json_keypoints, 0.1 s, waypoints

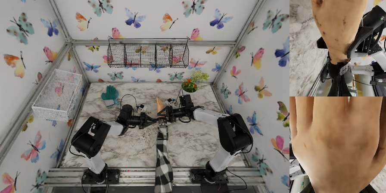R 314 -43 139, 1 93 -38, 1 -38 -93, 61. L 270 6 153, 3 -99 -15, 2 -15 99, 2. Camera -122 70 881, 63 -1 -78, -1 -100 1
{"right": {"points": [312.7, -154.4, 184.3, 313.7, -28.0, 176.7, 314.2, -58.5, 101.5]}, "left": {"points": [266.4, 124.6, 171.0, 270.4, 4.4, 163.4, 269.9, 7.7, 141.9]}}

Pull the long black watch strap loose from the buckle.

{"right": {"points": [303.3, -151.3, 196.9, 302.7, -39.4, 149.0, 302.3, -61.4, 114.8]}, "left": {"points": [262.0, 139.2, 154.4, 262.5, 19.3, 142.3, 262.1, 23.0, 122.7]}}
